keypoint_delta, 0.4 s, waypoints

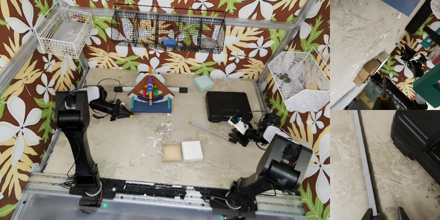R 363 819 434, -46 75 48, 64 -10 76, 29. L -153 784 512, 92 39 -9, 37 -76 53, 11. Camera 876, 2 82 57, 100 -3 0

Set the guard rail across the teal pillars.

R529496490494506462475513465 L500500500496508494504491505
